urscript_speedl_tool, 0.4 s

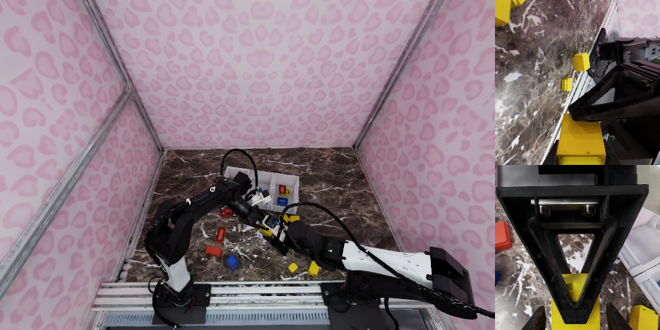R 72 753 300, -64 55 53, 56 -13 82, 52. L 52 744 313, 73 52 -44, 37 -84 -38, 31. Camera 889, -1 77 64, 100 1 0

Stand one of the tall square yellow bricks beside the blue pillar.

speedl(in_tool([-0.028, 0.002, -0.092, -0.17, -0.15, 0.16]), a=5) # right
rq_move(104) # right
speedl(in_tool([-0.020, -0.038, -0.013, 0.21, -0.03, 0.01]), a=5) # left
rq_move(255) # left
